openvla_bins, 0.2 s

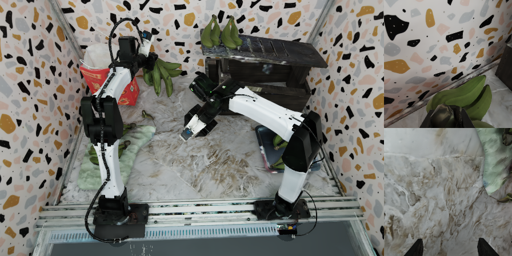R -1 8 788, -46 50 73, -71 -70 3, 55. L -173 -326 947, 40 -46 79, 89 41 -22, 24. Camera 851, 0 -56 -83

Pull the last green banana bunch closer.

128 128 128 128 128 128 148 128 128 129 128 127 128 37
